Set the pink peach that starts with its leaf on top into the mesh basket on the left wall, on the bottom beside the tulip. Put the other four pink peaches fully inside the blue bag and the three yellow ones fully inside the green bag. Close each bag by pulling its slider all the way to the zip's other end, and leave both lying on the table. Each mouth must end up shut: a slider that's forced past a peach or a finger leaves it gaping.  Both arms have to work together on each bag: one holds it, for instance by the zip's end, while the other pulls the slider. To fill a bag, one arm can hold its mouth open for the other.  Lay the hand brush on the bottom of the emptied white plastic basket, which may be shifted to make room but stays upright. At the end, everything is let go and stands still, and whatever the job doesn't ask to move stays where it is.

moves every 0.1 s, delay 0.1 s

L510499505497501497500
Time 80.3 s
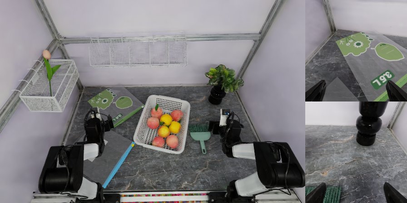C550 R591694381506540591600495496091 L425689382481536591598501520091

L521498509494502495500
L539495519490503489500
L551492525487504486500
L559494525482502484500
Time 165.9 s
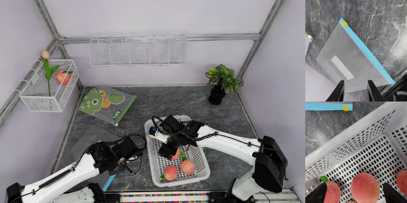C550 R512683336464592517543500590089 L457684320487591539527541413033

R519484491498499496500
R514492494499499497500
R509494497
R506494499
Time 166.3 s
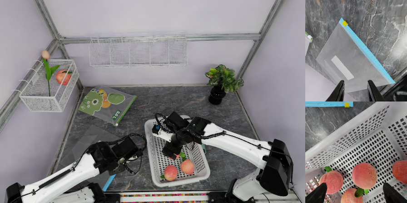C550 R516681334468594514543501590089 L457684320487591539527541413033

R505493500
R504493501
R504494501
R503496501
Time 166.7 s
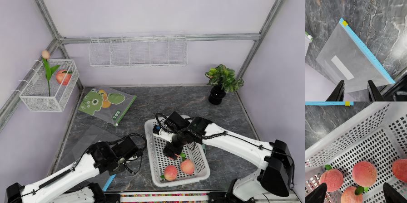C550 R517680333468594514542501591089 L457684320487591539527541413033

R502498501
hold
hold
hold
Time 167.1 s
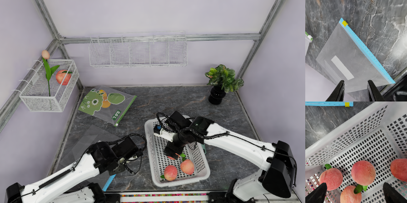C550 R517679333467593515542500591089 L457684320487591539527541413033

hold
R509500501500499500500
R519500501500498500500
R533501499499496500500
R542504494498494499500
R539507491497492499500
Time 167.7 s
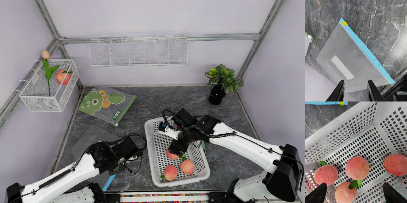C550 R524678336466593517542498591089 L457684320487591539527541413033

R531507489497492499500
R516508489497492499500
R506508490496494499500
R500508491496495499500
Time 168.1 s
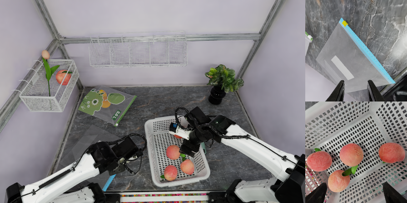C550 R534677335466593517538498592089 L457684320487591539527541413033

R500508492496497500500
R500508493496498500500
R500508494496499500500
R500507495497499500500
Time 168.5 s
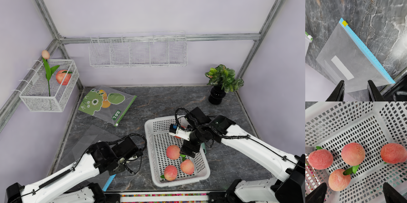C550 R534678334466593515536499593089 L457684320487591539527541413033

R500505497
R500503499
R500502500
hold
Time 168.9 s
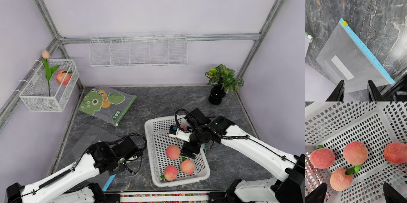C550 R534679333466593512535501594089 L457684320487591539527541413033

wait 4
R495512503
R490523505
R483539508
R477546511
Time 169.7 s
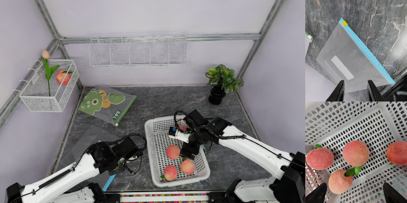C550 R533686333468594510535502594089 L457684320487591539527541413033

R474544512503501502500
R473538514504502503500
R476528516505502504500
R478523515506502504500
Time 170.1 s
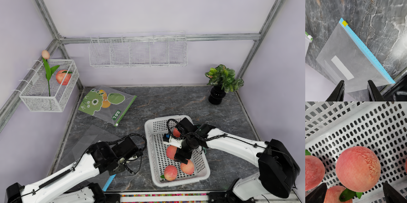C550 R528702335469595507534504594089 L457684320487591539527541413033

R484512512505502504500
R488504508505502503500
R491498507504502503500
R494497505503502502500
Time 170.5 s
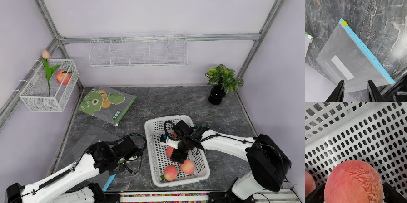C550 R525706337466594510534502594089 L457684320487591539527541413033

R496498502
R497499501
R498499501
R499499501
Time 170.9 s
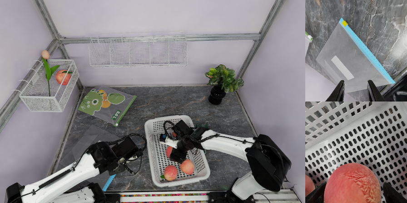C550 R524705337466593512535501594089 L457684320487591539527541413033

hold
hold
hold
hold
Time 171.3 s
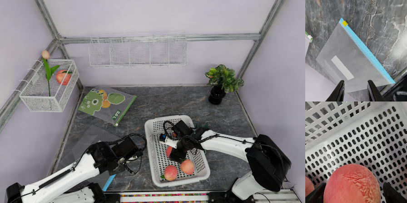C550 R524705338466593512536501593089 L457684320487591539527541413033

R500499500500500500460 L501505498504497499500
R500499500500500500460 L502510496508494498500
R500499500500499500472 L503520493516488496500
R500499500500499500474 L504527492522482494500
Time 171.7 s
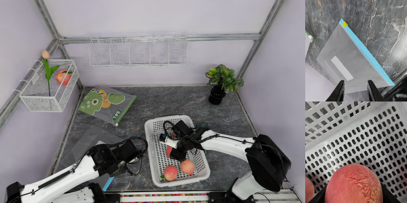C550 R524705338466593512536501593071 L457685319487590542528544415033

R504489498500499500474 L505532492529476491500
R508479496500500500474 L505532494534471487500
R513460494 L504530498536469485500
R516445494 L503527501537468483500
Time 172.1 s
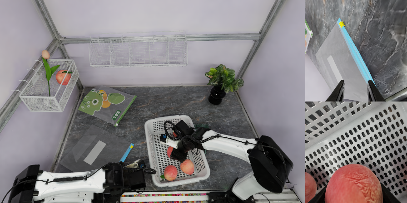C550 R526702336467594512536501593071 L460699312482576563540564435033

R515436496 L501522509531474482500
R516436496 L499520515524481483500
R515451494498499497490 L496515521515488485500
R514463492497498496490 L495514523510493491500
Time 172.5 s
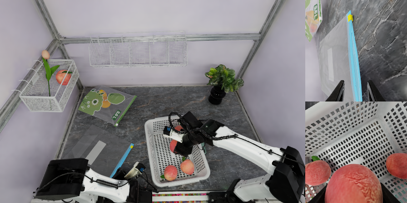C550 R527681336463592516537499593071 L459707315474562574559571461033

R512481492496499496490 L497508518506497495500
R510490495497499497490 L501503511505501499500
R508495498 L502499506504503501500
R505494500 L498498503503502502500
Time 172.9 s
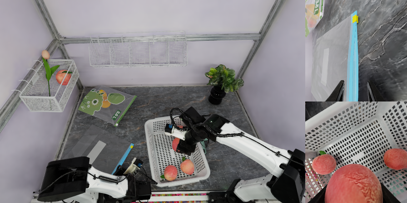C550 R530678334466593512536501593071 L460709319475561575565568466033

R503494502 L496498502502502504500
R502493502 L494498502502502504500
R501493502 L494498502502501504500
R500495501 L495499501501501503500
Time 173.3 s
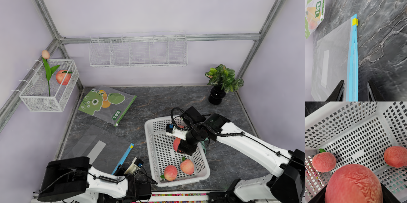C550 R530677334467594512536501593071 L459709319475559576563570466033

R500497500 L498499501
hold
hold
hold
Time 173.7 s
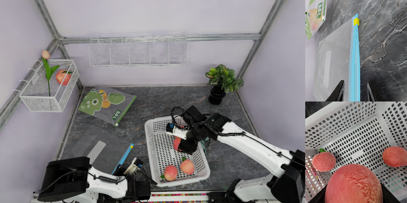C550 R531677334466593512535500594071 L459709319475559577562571466033

hold
L494502501
L489503503
L486503505
L489502507
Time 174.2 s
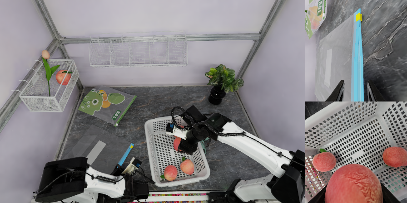C550 R531676334466593512535501594071 L455709320473559577561571467033

L491502508
L493503508
L498502506
L503501504
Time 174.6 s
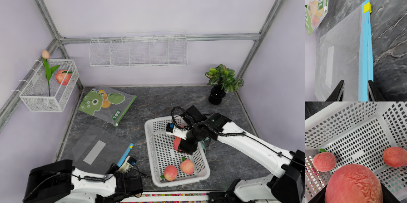C550 R531676334466593512535501594071 L450710322473559576562571467033

L506500503
L505500502
L505500501
L504500501
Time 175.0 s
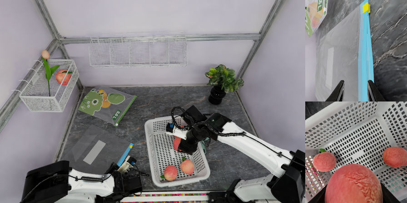C550 R531676334466593512535501594071 L450710322474559577561571466033

L504500501
L503500501
hold
hold
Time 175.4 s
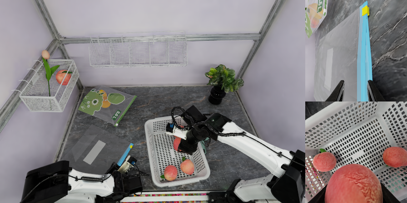C550 R531676334466593512535501594071 L451710322475559577562571466033

hold
hold
hold
L500500500500500500466
L500500500500500500466
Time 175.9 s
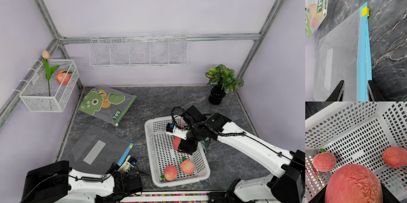C550 R531676334466593512535501594071 L451710322475559577562570466013

L500500500500500500487
hold
hold
hold
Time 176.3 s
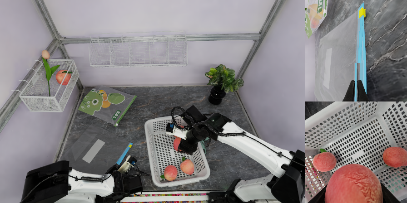C550 R531676334466593512535501594071 L451710323475559577562571466002

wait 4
L500489501498500497498
L500478502497500494498
L500465505495500490498
L501459505492501490498
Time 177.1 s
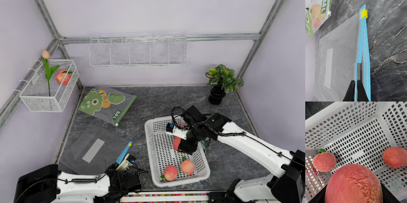C550 R530676334466593512535501594071 L451704324479560577569565469002

R489495499504501501490 L498461507488504491498
R478490497508503503490 L498467507485507492498
R458480493514506506490 L499471511481513487498
R444472491519508510490 L505470515479518481498
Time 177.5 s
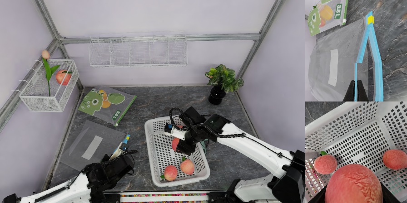C550 R527675333465592515535498594071 L448692328483566573579554469002

R435465491521513516490 L512465521480523474499
R433461493521517520490 L522461525482529469499
R433458491519519526490 L529460526483532466499
R432455490516520530490 L532459525485532464499
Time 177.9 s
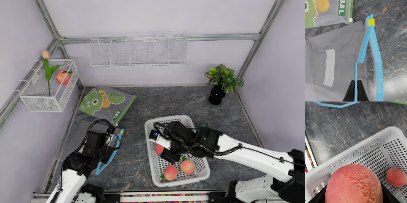C550 R507666325453582532538486591071 L441681336498582557588529462002

R435459489511520532490 L536454516491528468499
R438460487507519534490 L536449507496523474499
R450465491504516530490 L535450496500517482499
R461468494503514526490 L530455491501512487499
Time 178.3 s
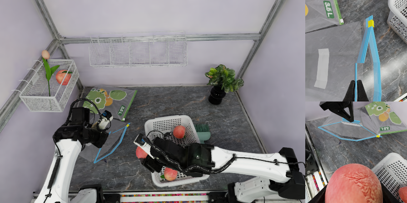C550 R486654316435560546553491585071 L445667344529585543583500444002

R475477501502511519490 L523472490500508490499
R485485504502509512490 L518485492499506492499
R491493505501506507490 L514492496500505493499
R493497503501505504490 L513492499501505494499
